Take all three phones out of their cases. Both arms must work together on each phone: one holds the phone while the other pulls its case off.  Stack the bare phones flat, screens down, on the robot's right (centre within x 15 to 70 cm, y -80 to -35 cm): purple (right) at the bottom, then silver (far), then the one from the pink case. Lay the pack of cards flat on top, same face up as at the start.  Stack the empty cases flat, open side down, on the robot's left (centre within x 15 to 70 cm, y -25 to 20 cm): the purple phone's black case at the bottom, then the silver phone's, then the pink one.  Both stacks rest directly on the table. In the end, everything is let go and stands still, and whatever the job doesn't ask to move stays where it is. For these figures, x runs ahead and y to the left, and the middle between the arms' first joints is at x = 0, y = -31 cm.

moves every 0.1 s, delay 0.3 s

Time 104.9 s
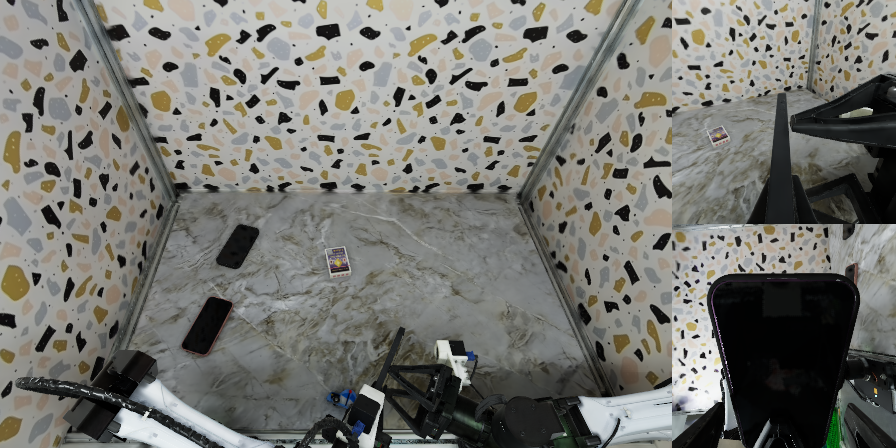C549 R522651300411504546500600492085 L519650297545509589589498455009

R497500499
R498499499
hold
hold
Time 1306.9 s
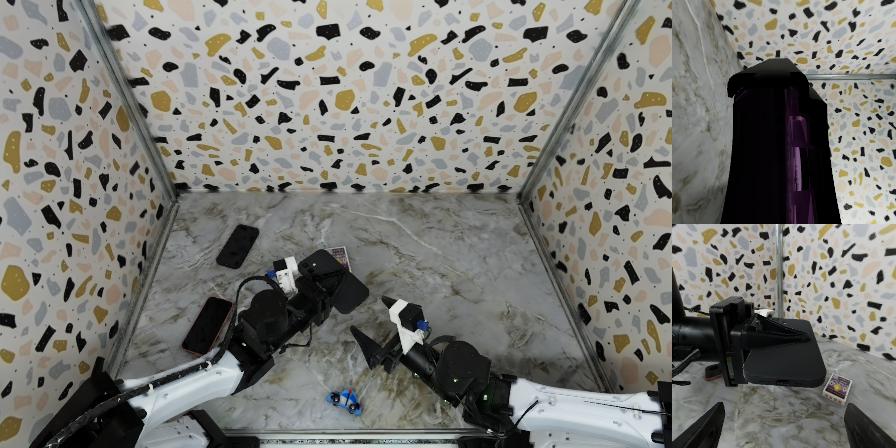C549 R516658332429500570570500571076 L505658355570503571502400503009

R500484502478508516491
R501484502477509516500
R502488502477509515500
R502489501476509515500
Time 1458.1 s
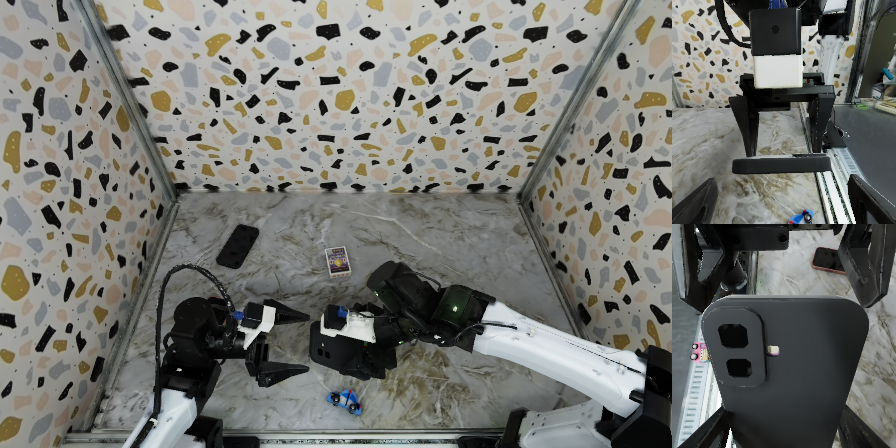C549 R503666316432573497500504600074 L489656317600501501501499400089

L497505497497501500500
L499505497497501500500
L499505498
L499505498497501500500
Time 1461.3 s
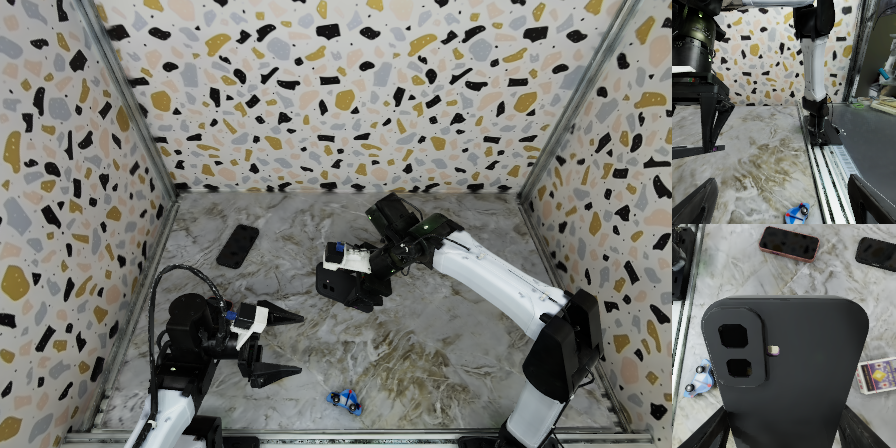C549 R505669353440580499499500600074 L486657317600501500500498400089

R511537533496501480490
R511534530496501481490
R513537529495501480490
R515539529494501479490
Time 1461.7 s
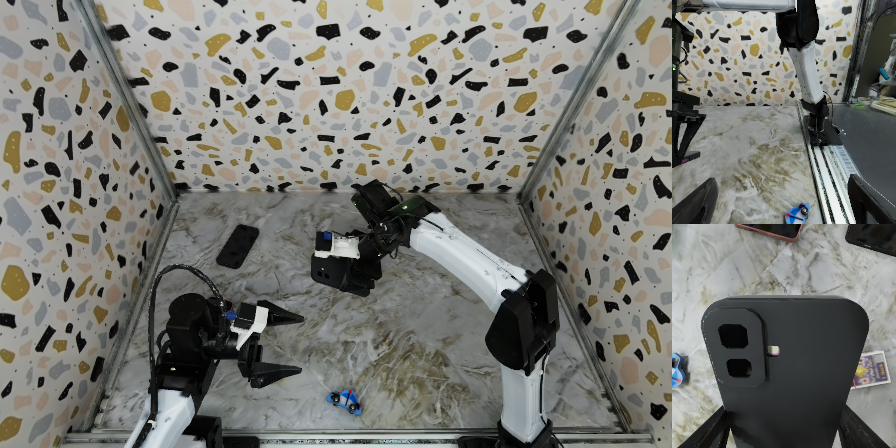C549 R503673365449586501499499600074 L486657317600501500500498400089

R514537526494501480490
R518542523496502481490
R524539507494502483490
R525533495492502485490
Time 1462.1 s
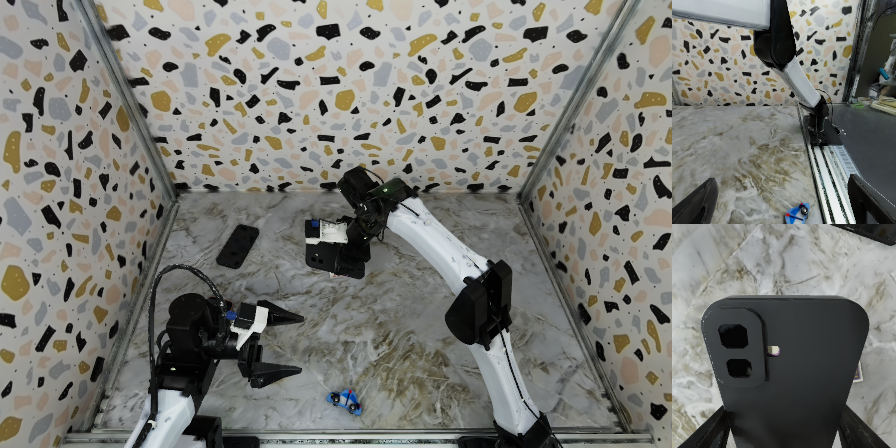C549 R500677378457590504499495600074 L486657317600501500500498400089

R521524493492501488490
R516520495494501491490
R515519496494501492490
R514522497494501492490
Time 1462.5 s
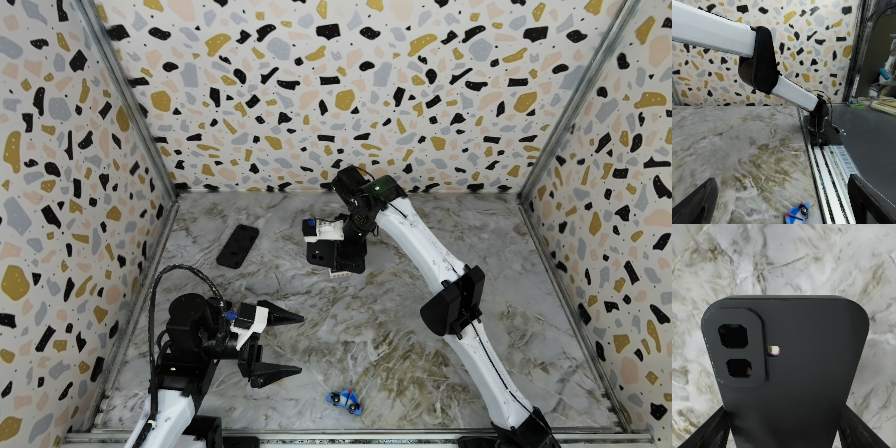C549 R501683383465593505500495600074 L486657317600501500500498400089

R512521498495501493490
R508517499496501494490
R505510498497501496490
R502505498
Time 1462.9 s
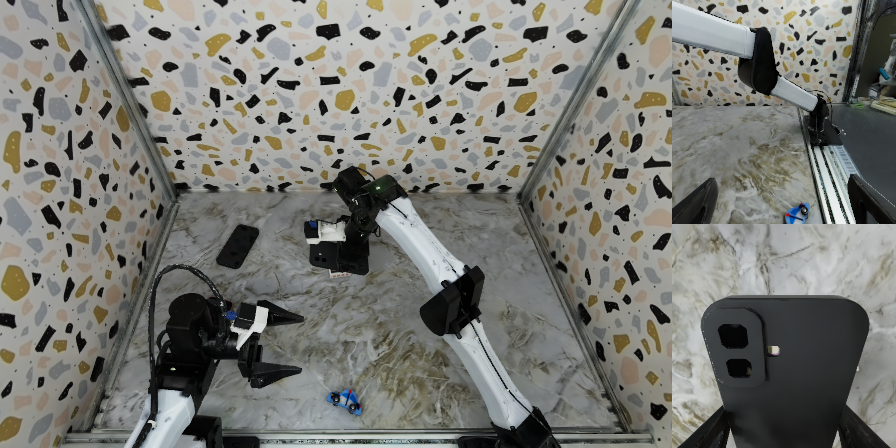C549 R504684382468595503500497600074 L486657317600501500500498400089

hold
R498495500
R498493501
R498495501
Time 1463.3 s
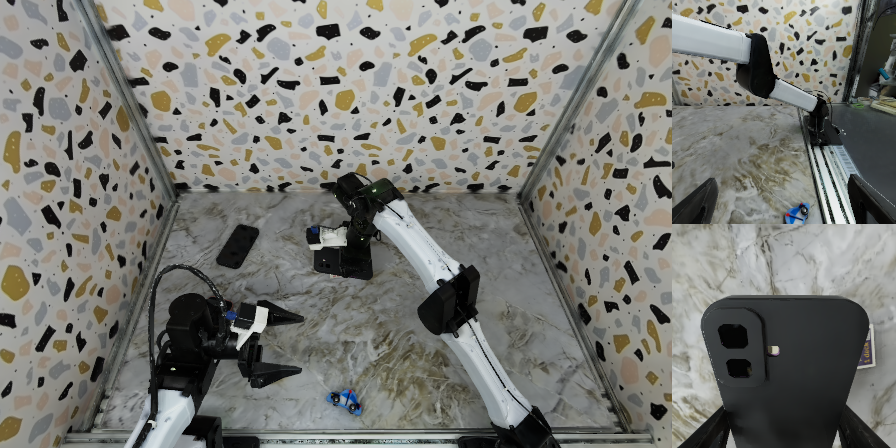C549 R506689382473596499500501600074 L486657317600501500500498400089

R498498500
hold
hold
hold
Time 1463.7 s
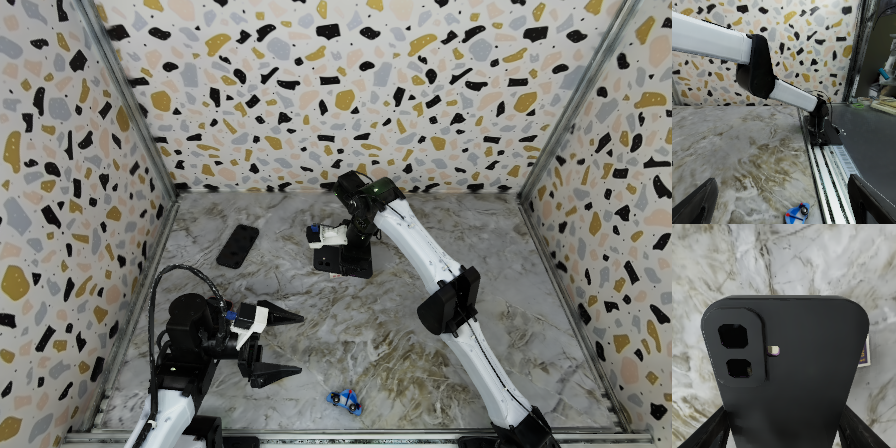C549 R506687382472596501500500600074 L486657317600501500500498400089

hold
hold
hold
hold
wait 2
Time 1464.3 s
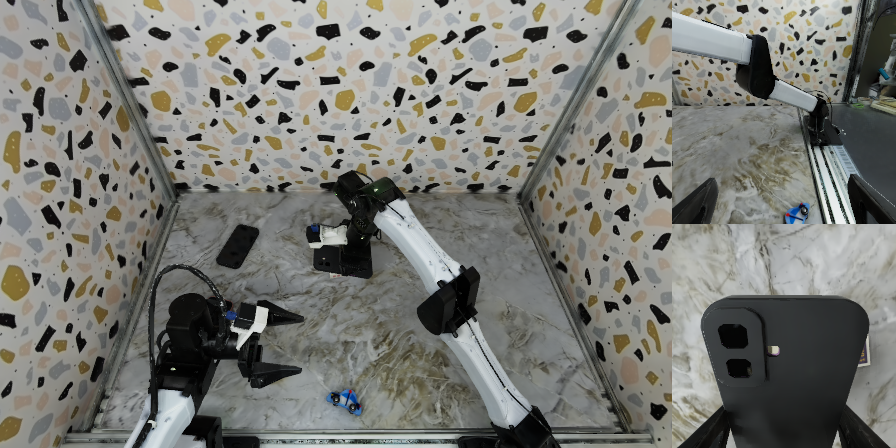C549 R505687382472596500501500600074 L486657317600501500500498400089

R513501493500499498490
R527502487500499496490
R533496485502499497490
R532476496510499501490
R533472501513499502490
R534479497510498499490
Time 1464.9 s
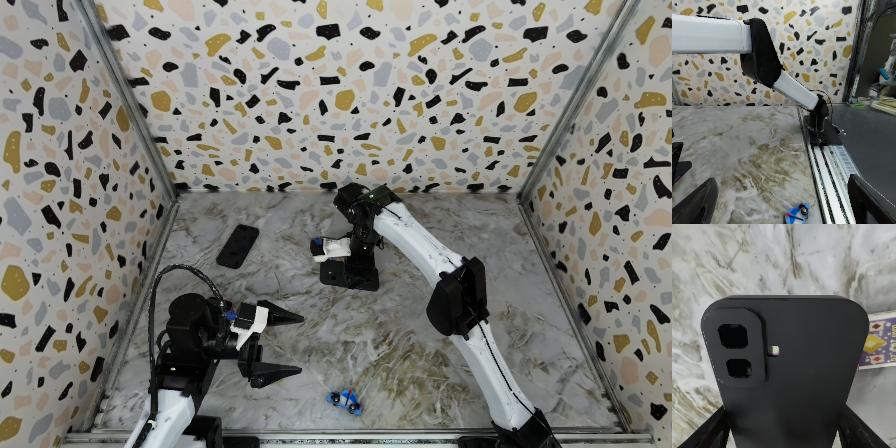C549 R511695375481598490501511599074 L486657317600501500500498400089

R538487491507498497490
R540491488505498495490
R539492487505498495490
R542490487505498495490
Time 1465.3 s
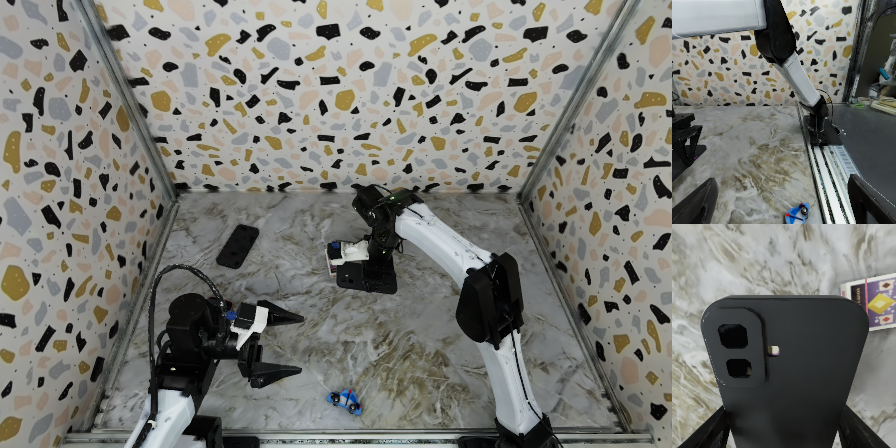C549 R521692372481598495502506600074 L486657317600501500500498400089

R543490486505498495490
R541491486505498495490
R543492484504498494490
R542494483504497494490
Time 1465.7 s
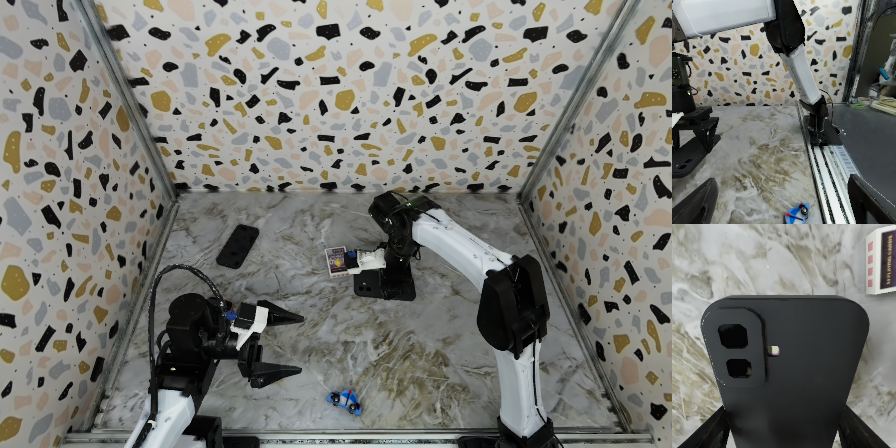C549 R532692368486599495502505600074 L486657317600501500500498400089

R541495483503497494490
R531495488503497495490
R526495490503497495490
R524496490503498496490
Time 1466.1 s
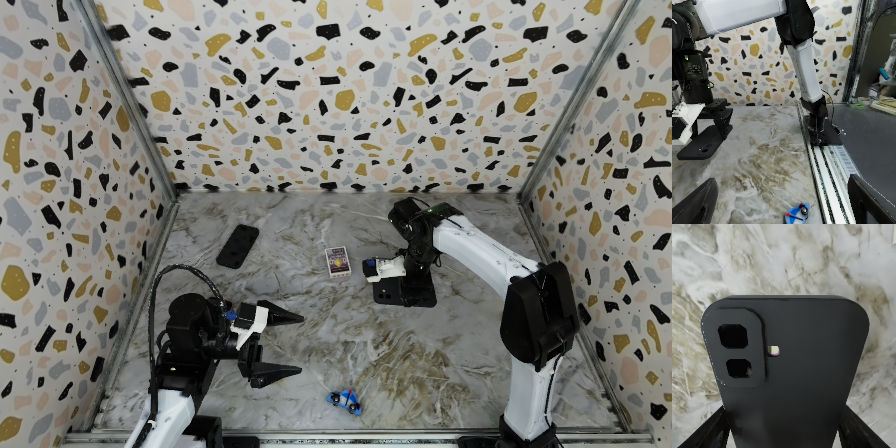C549 R543692363491600496502504600074 L486657317600501500500498400089

R525497487502498496490
R524495489502498496490
R521495491502498496490
R519496491502498496490
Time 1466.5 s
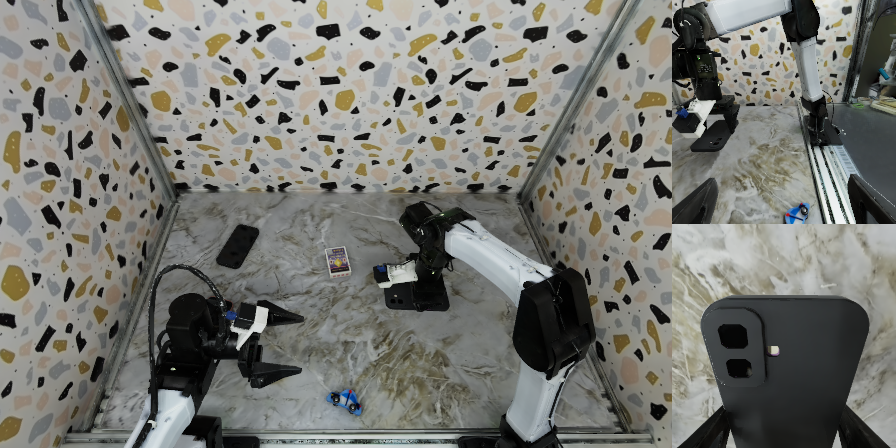C549 R550692360494600497501503600074 L486657317600501500500498400089

R519497490501499496490
R519497490501499497490
R518496490501499497490
R516496490501498497490
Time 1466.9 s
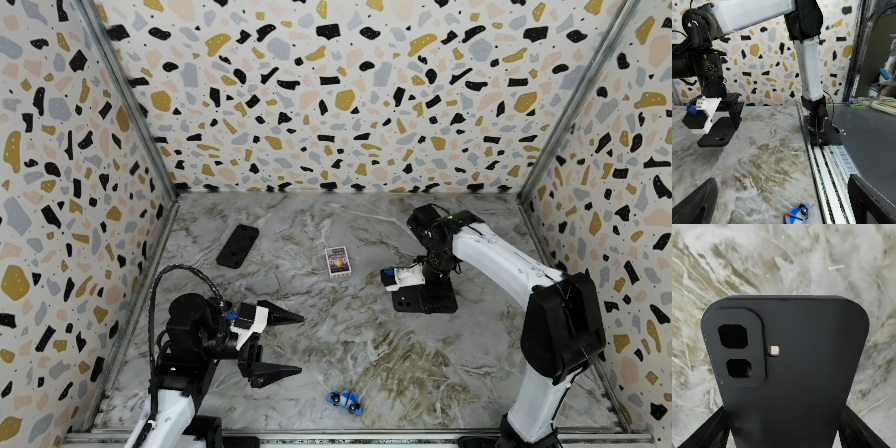C549 R553692359496600497500503600074 L486657317600501500500498400089

R513496492501498497490
R511496492501498498490
R510497493
R510497493
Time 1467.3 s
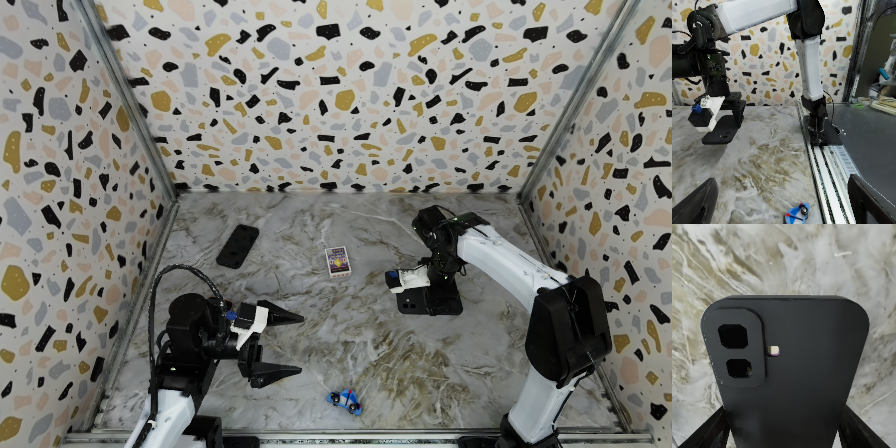C549 R556692358497600498501502600074 L486657317600501500500498400089

R510497493
R508496494
R505497496
R503500497
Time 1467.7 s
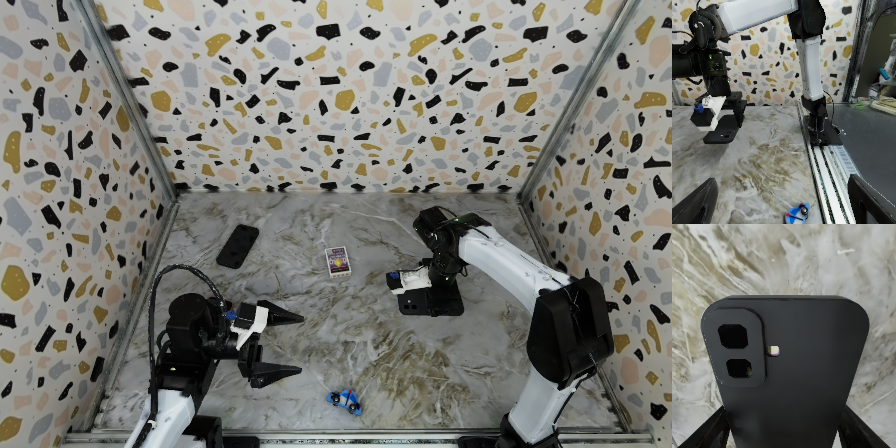C549 R557692357498600498500502600074 L486657317600501500500498400089

R502502497
R502502498
hold
hold
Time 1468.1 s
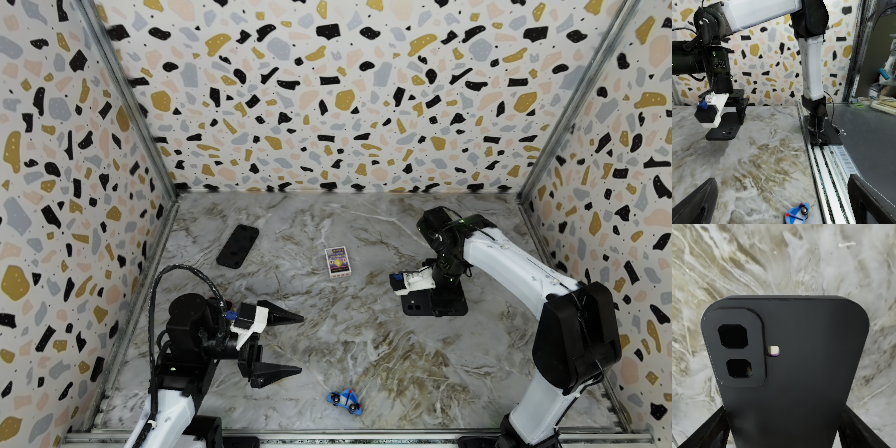C549 R558691357499600499499501600074 L486657317600501500500498400089

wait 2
L503495514494496502500
L505491529488492504500
L505489530488492504500
L507488533486490504500
L507489535484489504500
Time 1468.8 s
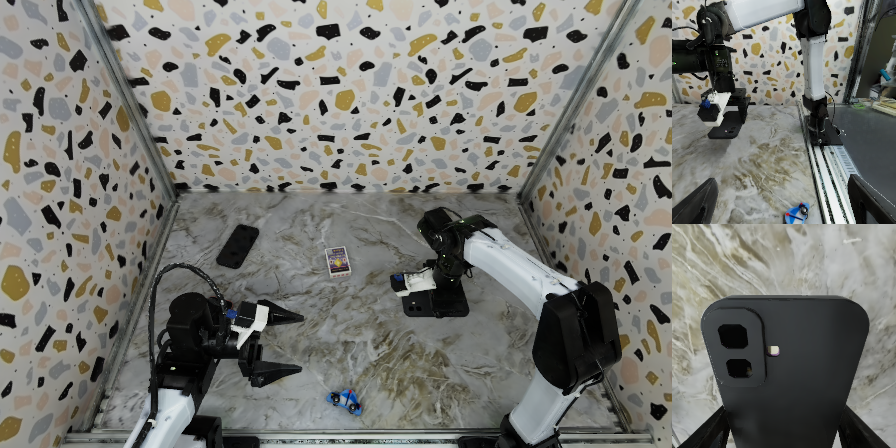C549 R559691356499600499499501600074 L486656319600502502502494400089

L507489530487491504500
L507489535486489505500
L508494538484488506500
L507495530487490504500
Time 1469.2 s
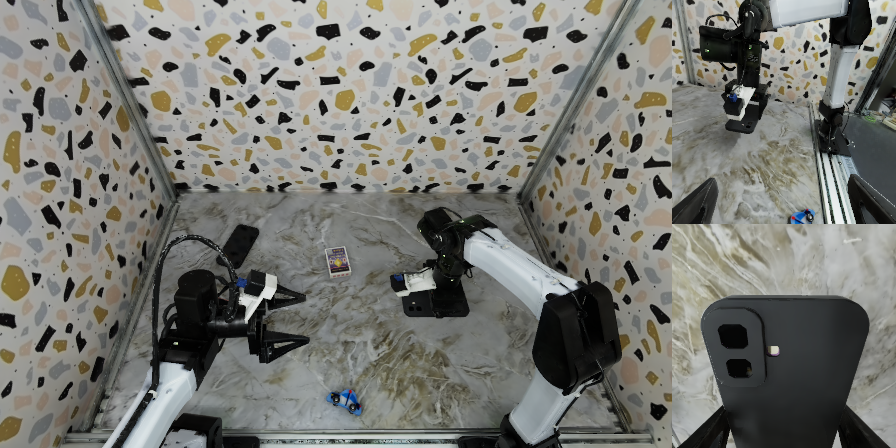C549 R559691356499600499499501600074 L488653329599507511512480403089

L507495534486489505500
L507496537485488506500
L507494532488490505500
L507498534487489506500
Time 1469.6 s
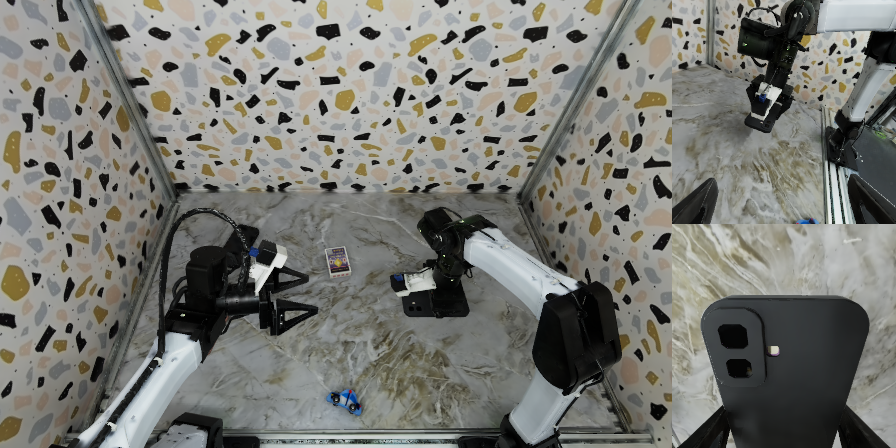C549 R559691356499600499499501600074 L490652340597515519523465409089

L508503535486487507500
L508502530489490505500
L507503533488488506500
L507503536487487507500
